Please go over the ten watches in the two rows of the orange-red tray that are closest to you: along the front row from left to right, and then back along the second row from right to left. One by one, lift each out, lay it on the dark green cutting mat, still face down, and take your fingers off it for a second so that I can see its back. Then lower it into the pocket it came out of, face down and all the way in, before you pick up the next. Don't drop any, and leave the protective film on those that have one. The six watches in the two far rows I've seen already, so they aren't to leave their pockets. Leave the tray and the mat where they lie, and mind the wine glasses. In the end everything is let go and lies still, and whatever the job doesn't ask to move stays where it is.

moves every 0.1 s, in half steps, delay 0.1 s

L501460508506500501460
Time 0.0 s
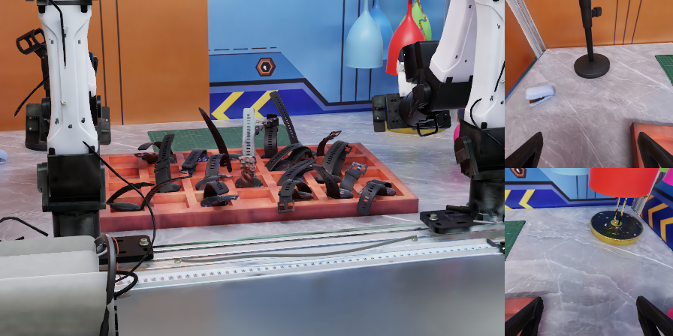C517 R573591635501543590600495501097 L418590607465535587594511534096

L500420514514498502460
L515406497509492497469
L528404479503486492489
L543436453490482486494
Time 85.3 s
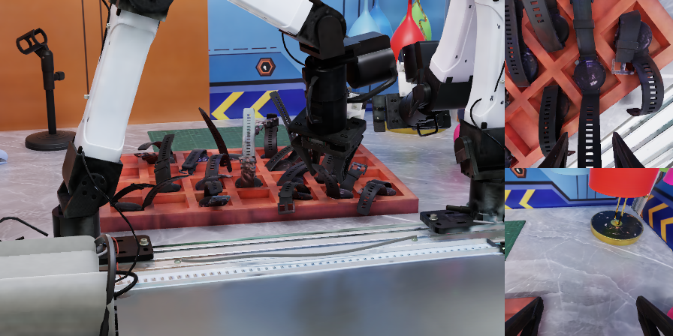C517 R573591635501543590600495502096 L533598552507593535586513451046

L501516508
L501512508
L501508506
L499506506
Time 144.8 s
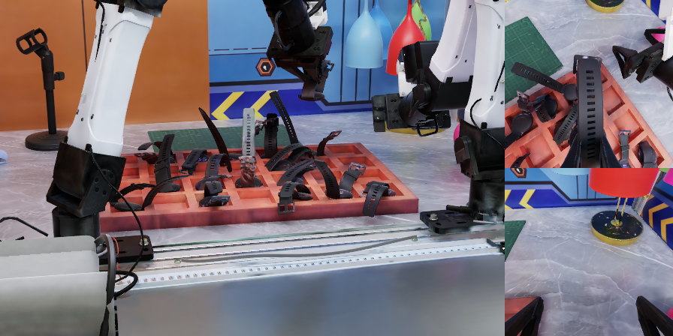C517 R573591635501543590600495502096 L530568604530577556591493459019

L462468544493506507500
L454456555497504504500
L454454553
L457458549500506500500
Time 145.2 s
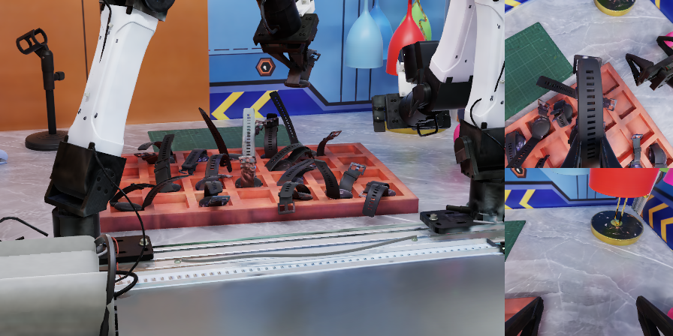C517 R573591635501543590600495502096 L524564614528580553591495459019

L458468552498506502500
L458478556498506502500
L455488557498508502500
L456494555498508500500
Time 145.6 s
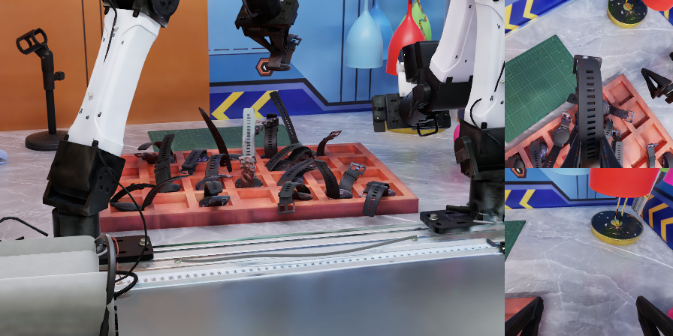C517 R573591635501543590600495502096 L515560625528580554592495460019

L458500556498508500500
L462504556500508498500
L464510555500508498500
L466516555500506498500
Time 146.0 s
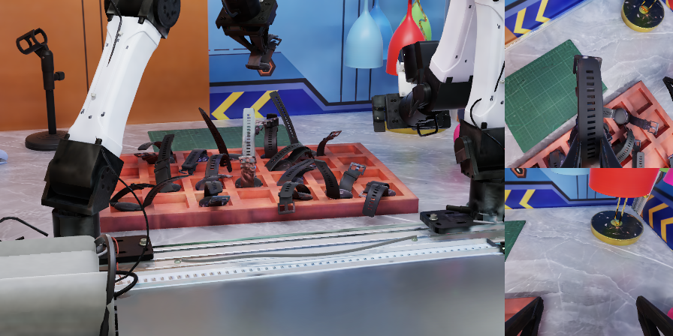C517 R573591635501543590600495502096 L507562636527581553592495460019

L470522556502506498500
L472528554502506498500
L478540545502508498500
L483546542503506496500
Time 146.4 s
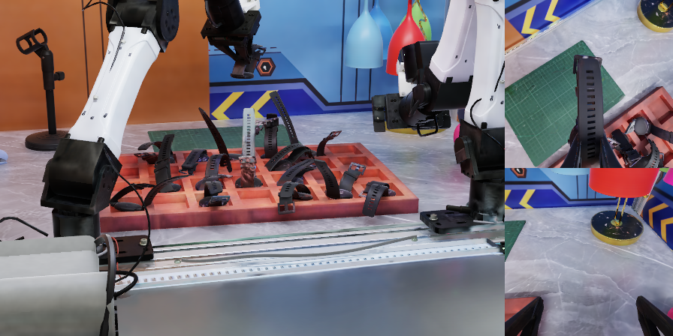C517 R573591635501543590600495502096 L499569646526582551592496460019

L488554534503506496500
L494564532503506496500
L497576526503506496500
L500580524503506496500
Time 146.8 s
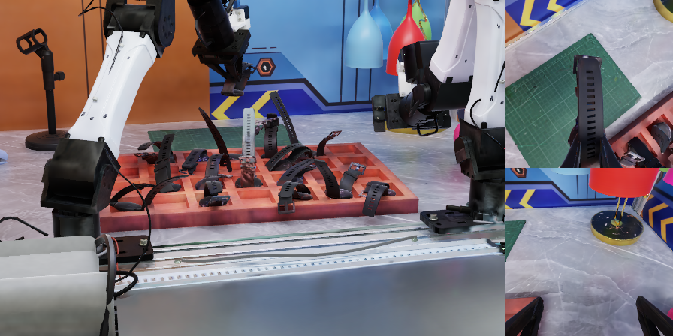C517 R573591635501543590600495502096 L495580650526583549591495460019

L502572525505504495500
L503556529509504495500
L505542527509504494500
L506530521509504494500
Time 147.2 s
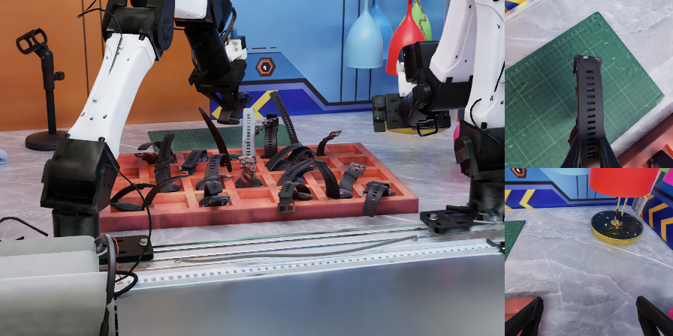C517 R573591635501543590600495502096 L493594652526584547591495459019

L507524517509504494500
L508522512507502495500
L508518512507502495500
L508514510505502497500
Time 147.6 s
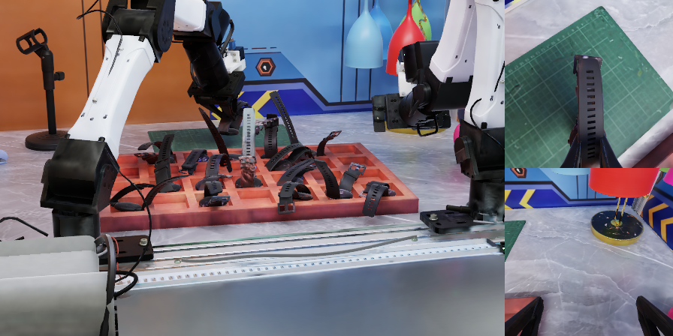C517 R573591635501543590600495502096 L493599653527583549591495459019

L509514508505502497500
L507516505
L508518503
L508516503
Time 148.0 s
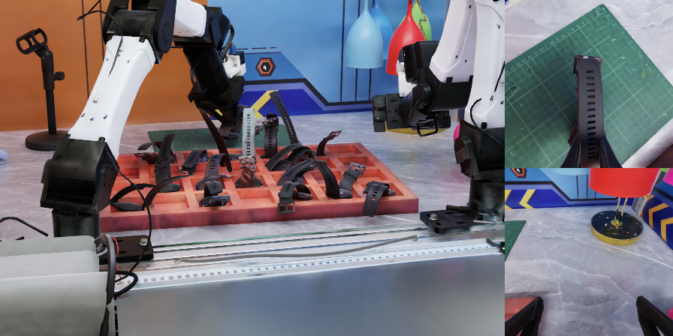C517 R573591635501543590600495502096 L493601654527583549591495459019

L508510503
L508504503
L508502503
L508502501
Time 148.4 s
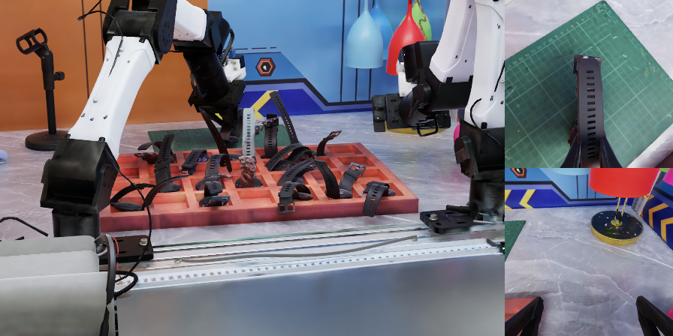C517 R573591635501543590600495502096 L493603654527582550591495458019

L508502501
L506502499
L506500499
L506498499
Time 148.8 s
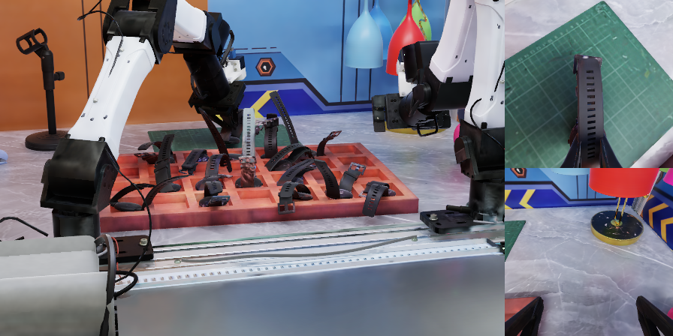C517 R573591635501543590600495502096 L493603654528582550591495458019

L504496501
L504496501
L502496500
L502496500
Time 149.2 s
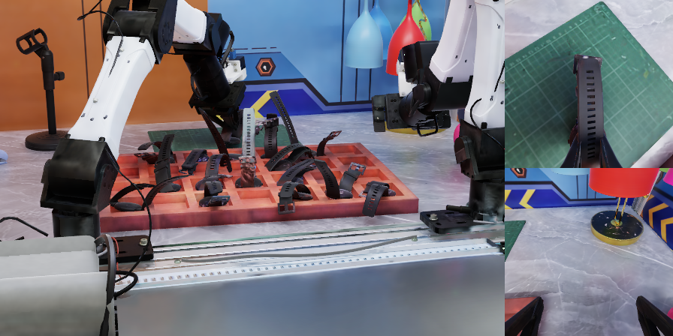C517 R573591635501543590600495502096 L493603654528582550591494458019

L502496500
L502496500
L502496500
L502496500
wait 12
L498500500500500500528
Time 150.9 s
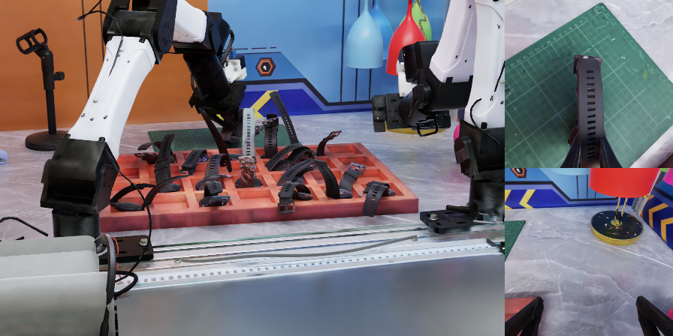C517 R573591635501543590600495502096 L493603655528582550591494458019

L498500500500500500528
L500500500500500500516
hold
hold
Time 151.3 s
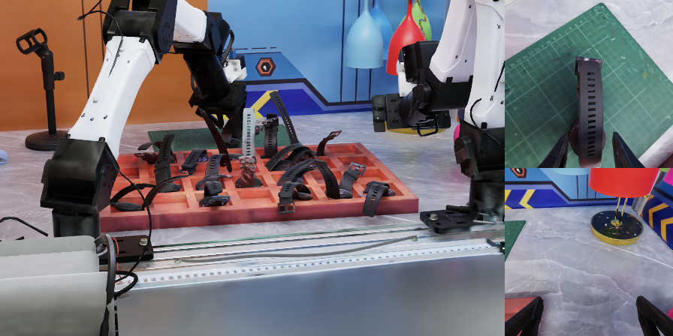C517 R573591635501543590600495502096 L494603655529582550591494458046

hold
L501464504507500497515
L504426511513500496515
L501392504515500495522
L499360494517500495515
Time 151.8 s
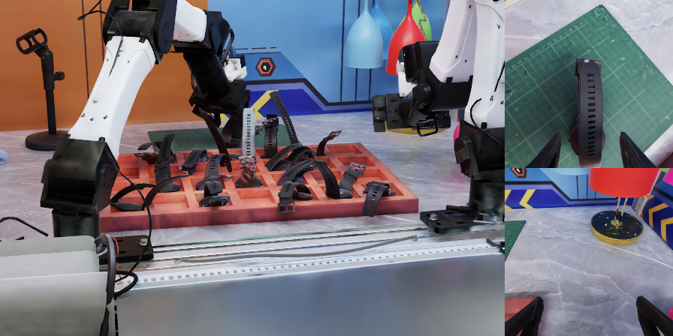C517 R573591635501543590600495502096 L494601655529581551590494458064

L495356481515500497508
L494360475511500496500
L495422483
L498488489498500500500
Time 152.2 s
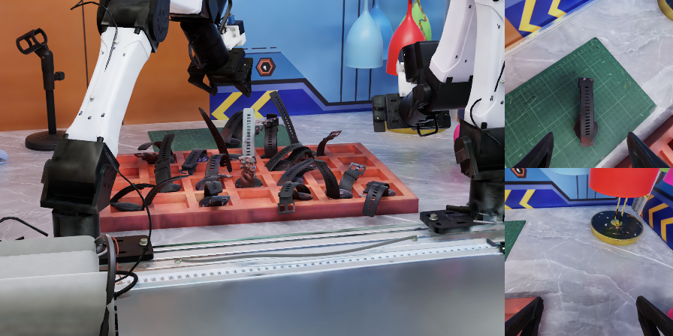C517 R573591635501543590600495502096 L494584654530577556590496457075

L497548493491500503500
L499578494487500504500
L499580496487500504500
L499590496485500503486
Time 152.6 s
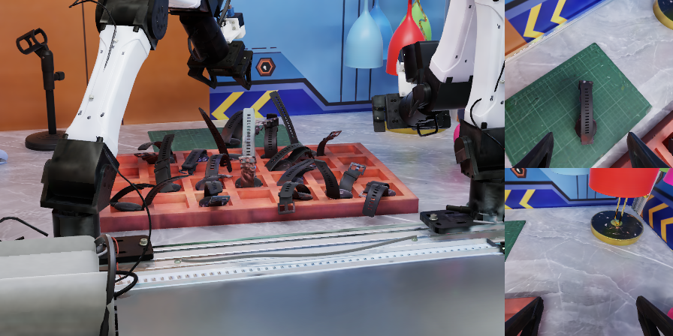C517 R573591635501543590600495502096 L494583654530577556590496457075

L497584495487500504486
L498576498491500503492
L499562496493500503500
L500558498494500501485
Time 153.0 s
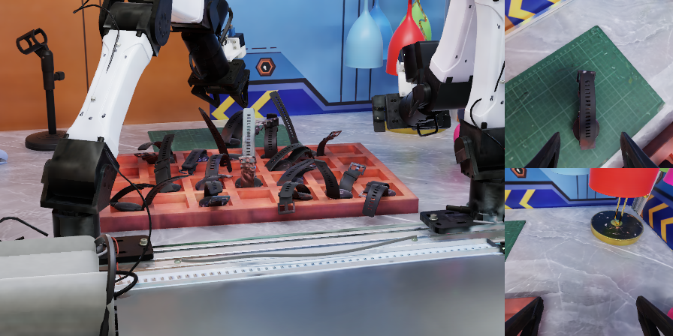C517 R573591635501543590600495502096 L493593654529580553590495458062

L500552500496500501485
L500550500496500501492
L500552498
L498548498494500501500
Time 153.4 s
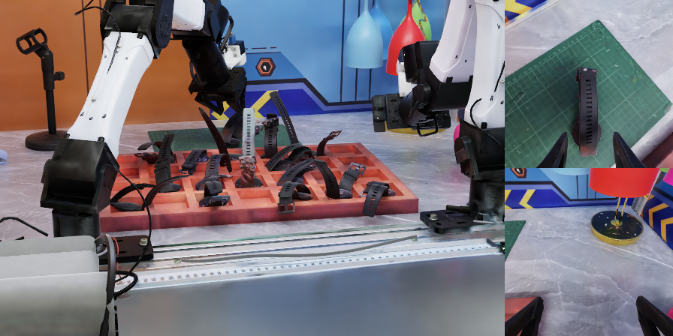C517 R573591635501543590600495502096 L494596655529580552590495458047

L498548498494500501500
L498548498
L500546498
L500538498
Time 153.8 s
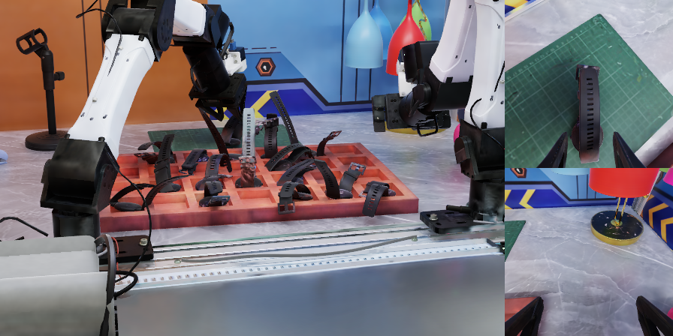C517 R573591635501543590600495502096 L494599655529581552590495458047

L499532496
L499530494
L499528494
L499530494
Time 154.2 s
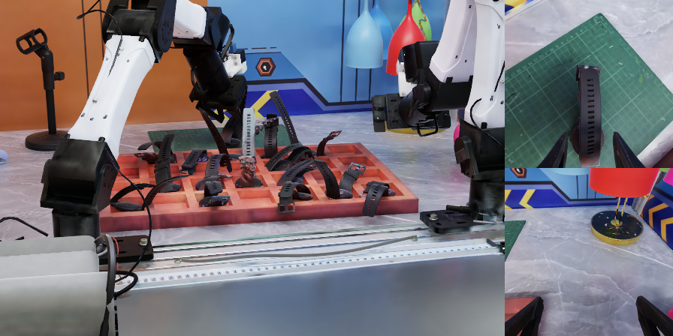C517 R573591635501543590600495502096 L494600655529580552590495458047

L499530492
L499528494
L499522494
L500510498
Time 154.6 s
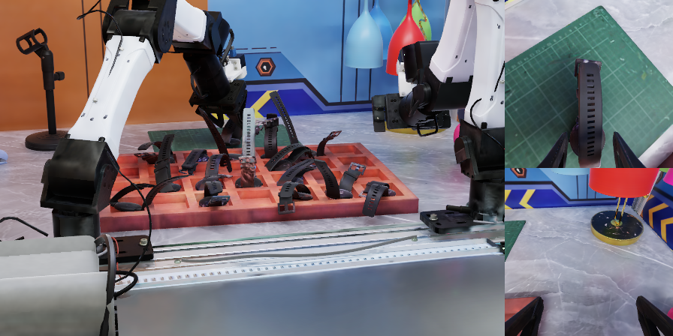C517 R573591635501543590600495502096 L494603655529581551590494458047

hold
L500496502
L500496502
L500496502
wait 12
L500496500500500500468
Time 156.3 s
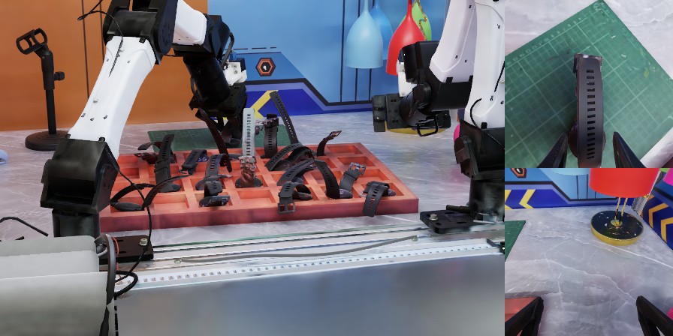C517 R573591635501543590600495502096 L494604654529582550590494458047

L500496500500500500468
L500498500500500500484
hold
hold
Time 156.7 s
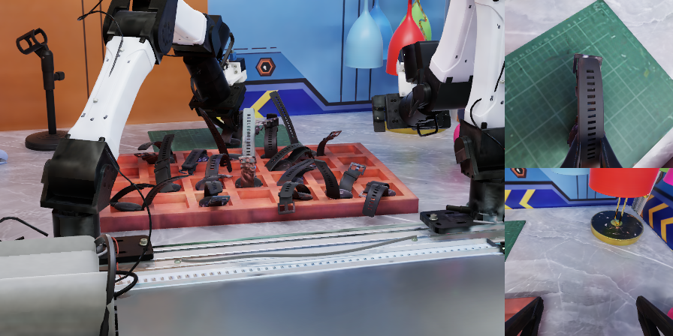C517 R573591635501543590600495502096 L494604654529582550590494458019

hold
L505452507509500497506
L510408512517502497500
L517368505517502495500
L521334494517502495500
L516354491515502497500
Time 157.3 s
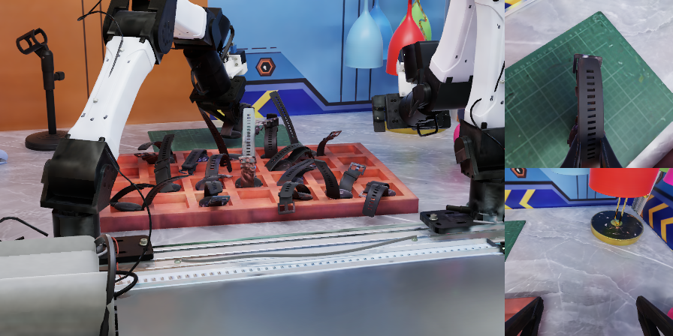C517 R573591635501543590600495502096 L494598656529581551590494457019

L517346474513502496500
L517348458507500497500
L523350439
L529344426
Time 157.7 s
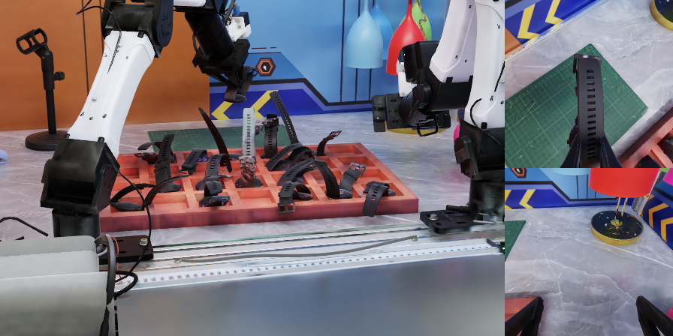C517 R573591635501543590600495502096 L497579654531577555590495456019

L532366412500496500500
L532392408498494500500
L518432430498492502500
L518460434496490501500
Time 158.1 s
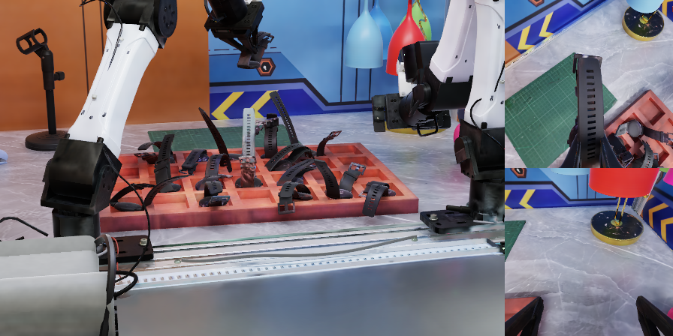C517 R573591635501543590600495502096 L504561644534577555588494453019

L519482428493490503500
L526486419493488503500
L535468419500490500500
L543456418505490497500
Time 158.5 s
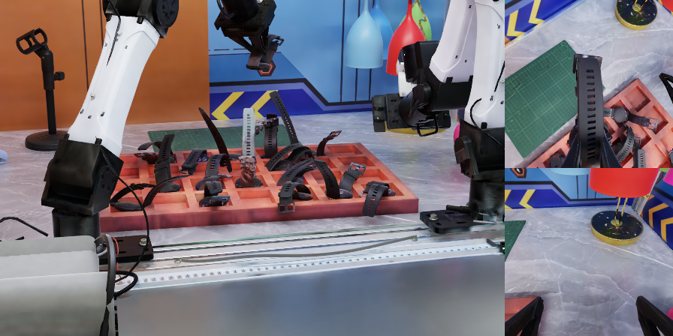C517 R573591635501543590600495502096 L509562633531581551589494455019

L540456422509490495500
L537468429509488495500
L534478433509486495500
L535492437509486495500
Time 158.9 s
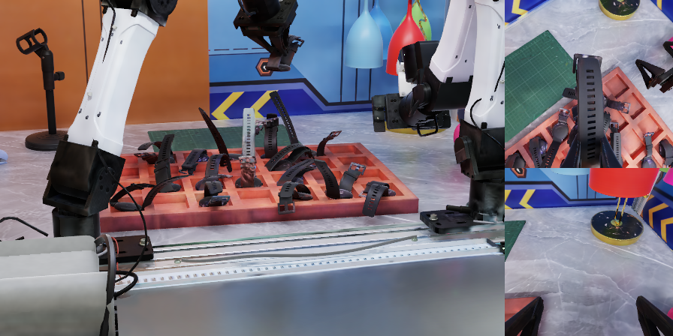C517 R573591635501543590600495502096 L518560619531581549589494455019

L535500437509486494500
L534506443509486494500
L534508447512486492500
L533514453512486492500
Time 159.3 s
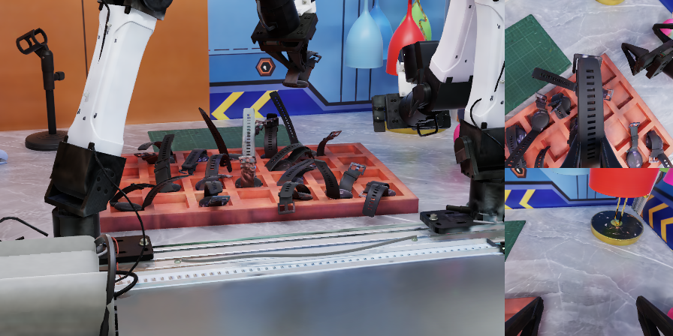C517 R573591635501543590600495502096 L525565607529582549589494456019

L530520455512486492500
L530524458512488492500
L529526462512488492500
L524530468512488492500
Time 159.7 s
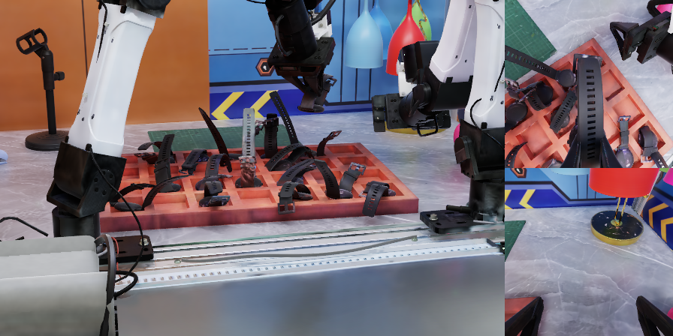C517 R573591635501543590600495502096 L531575597528583548590495457019

L523536476511486494500
L515538482509486495500
L512536490509486495500
L505538495509488497500
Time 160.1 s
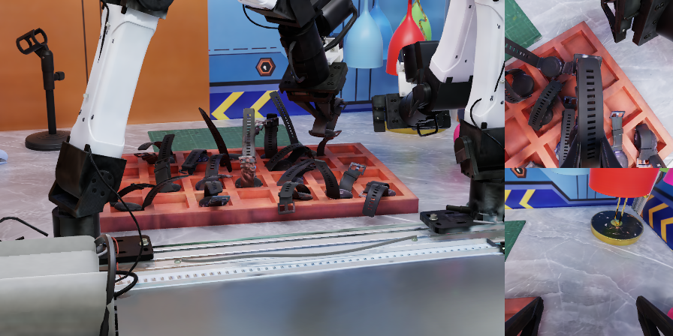C517 R573591635501543590600495502096 L536583591528583549590495458019

L501542496506488499500
L500542498504490501500
L500538498504490503500
L498534498504492503500
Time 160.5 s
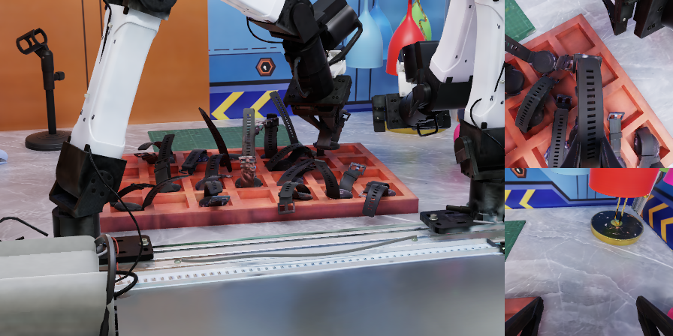C517 R573591635501543590600495502096 L537588590527582550591494460019

L494528497506492503500
L492528497504492503500
L492528501504492503500
L492530501504494503500
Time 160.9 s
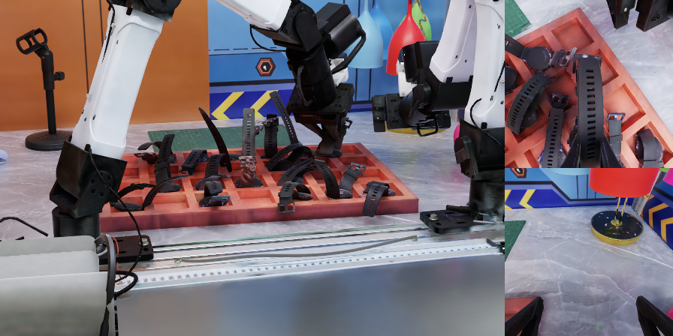C517 R573591635501543590600495502096 L538591589527582550591494460019

L490530500504494503500
L488526500504494503500
L490518500504494503500
L490514500506494503500
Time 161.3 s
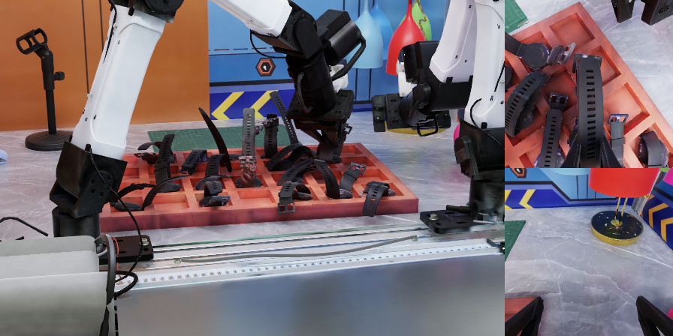C517 R573591635501543590600495502096 L538593589527582550592494460019

L490512500504494503500
L490512500504494503500
L488514500504494503500
L490510498504494503500
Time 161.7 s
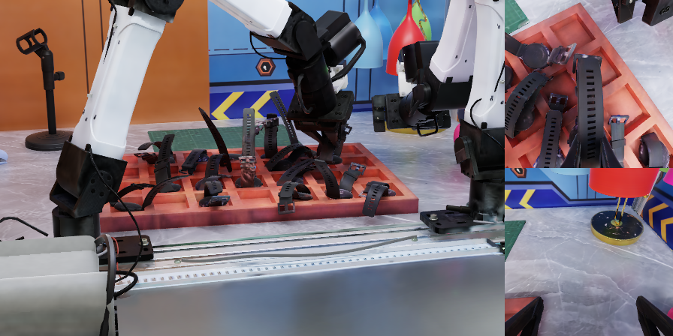C517 R573591635501543590600495502096 L538594590527582551592495461019

L494504499
L500496502
L500496502
hold
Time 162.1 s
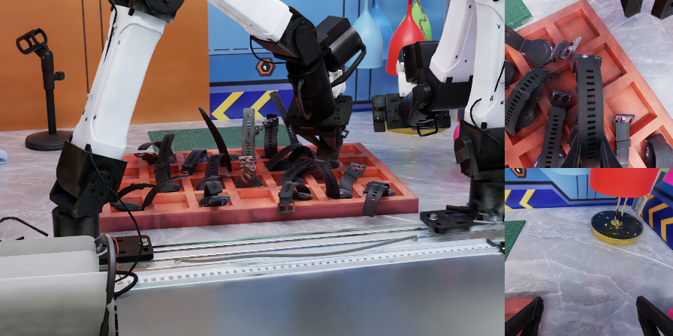C517 R573591635501543590600495502096 L537595589525581553593496462019

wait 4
L503508496
L505516493500504500500
L508522491
L508516491
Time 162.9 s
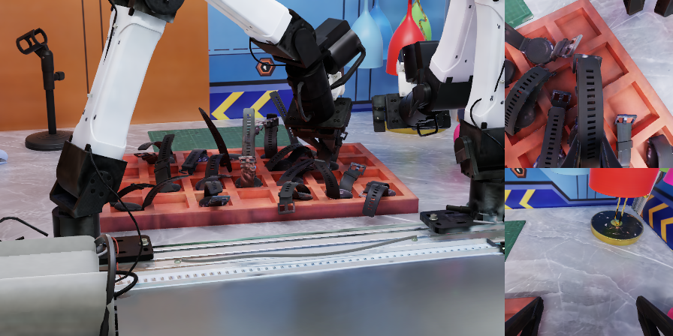C517 R573591635501543590600495502096 L537597589525581553593496463019

L509516495
L506518499
L504524501
L502524500
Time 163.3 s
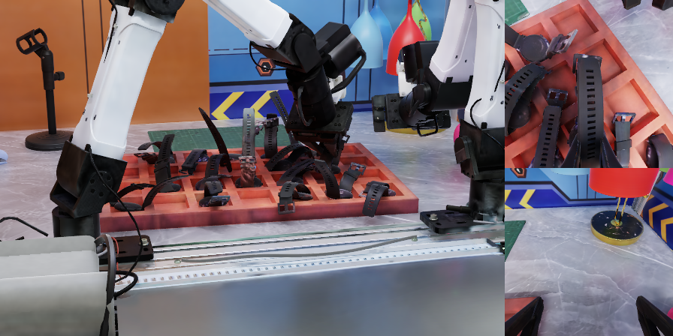C517 R573591635501543590600495502096 L537598588526581553592496462019

L502526498
L502526498
L504522501
L504518501
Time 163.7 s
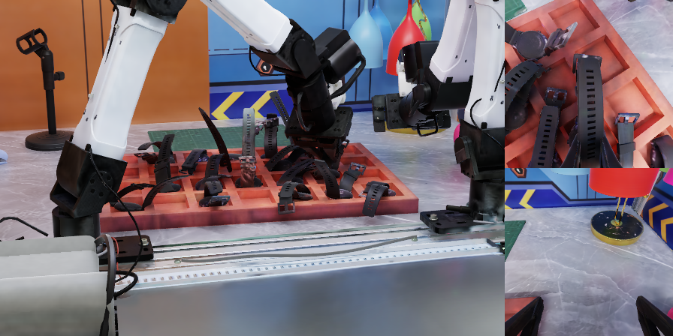C517 R573591635501543590600495502096 L537600588526581553592496462019

L502514498
L502510498
L502510498
L502510498
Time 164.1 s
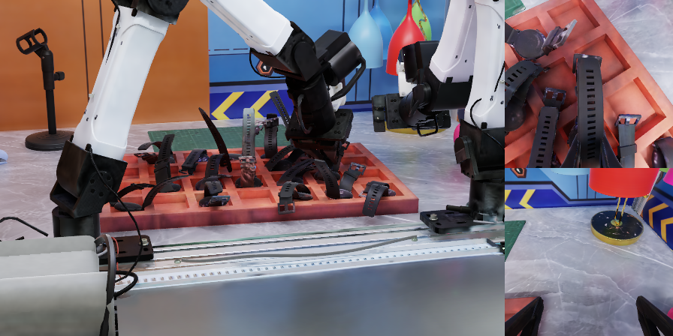C517 R573591635501543590600495502096 L537601588526581553592496462019

L502508498
hold
hold
hold
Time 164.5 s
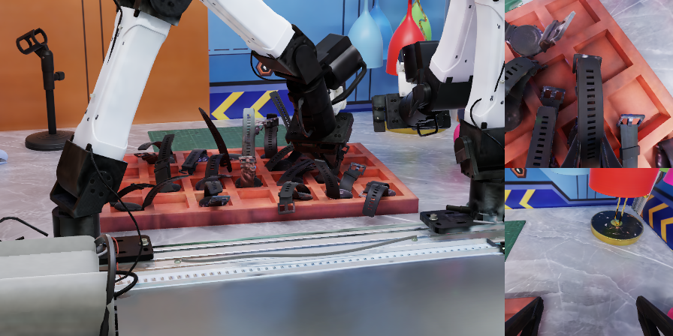C517 R573591635501543590600495502096 L537602588525581553592496462019

hold
L502498500500502498527
L502498500500502498527
L500498500500502500516
hold
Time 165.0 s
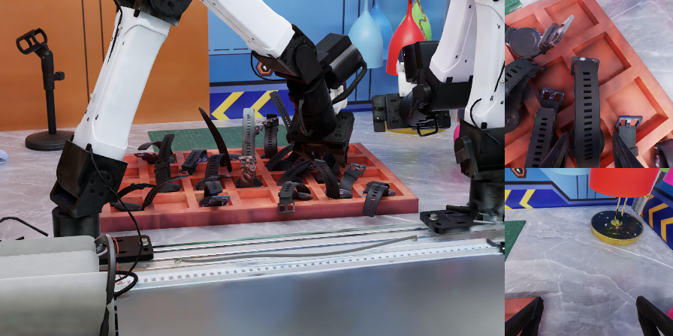C517 R573591635501543590600495502096 L538602588526581553592496462045

hold
hold
L504462503503500494500
L510422510508500487500
L492388501506498489500
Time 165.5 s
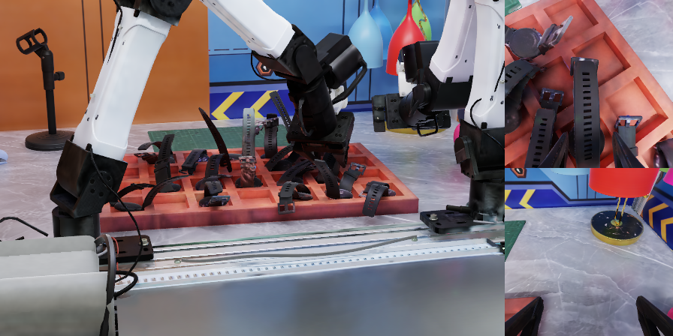C517 R573591635501543590600495502096 L538602588526581553592496461045

L477354494506498489500
L456364482503500494500
L439396475500500500500
L423450466492504511500
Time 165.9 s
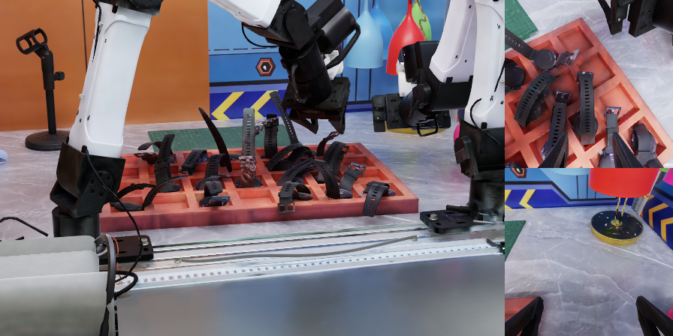C517 R573591635501543590600495502096 L535584586530578555592493460045

L414488460486506520500
L433508468487506518500
L442522472484510522500
L454526476484512520500
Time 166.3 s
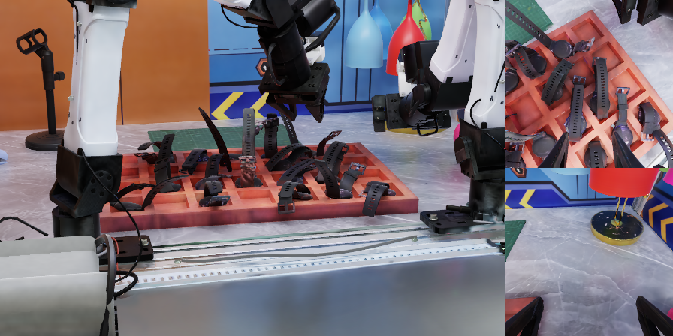C517 R573591635501543590600495502096 L526581582526582551591497458045

L453528478486510520500
L464530486489508516500
L475526492492504511500
L484524499493502507500
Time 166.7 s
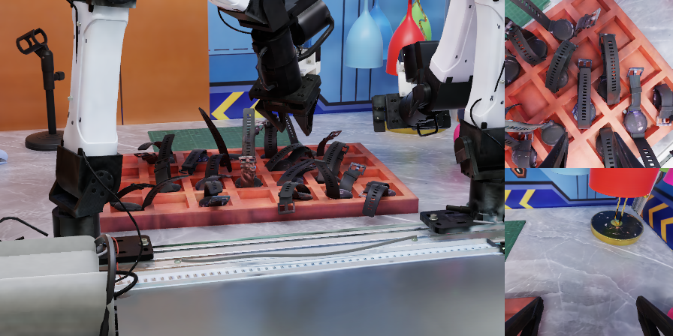C517 R573591635501543590600495502096 L522586579521587545588502453045

L487526502493502505500
L487524502495500505500
L489526502495500505500
L493524505
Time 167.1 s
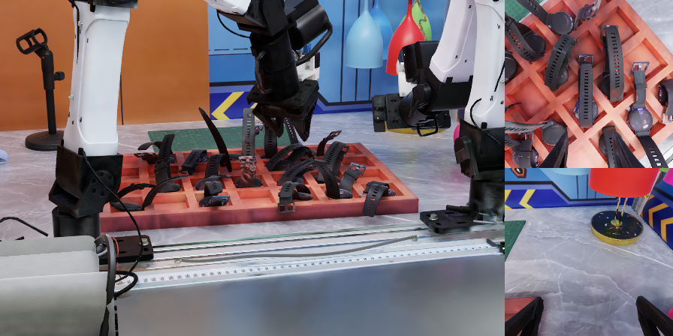C517 R573591635501543590600495502096 L521588579520588543588503452045

L497526508
L497524508
L495516507
L495510507
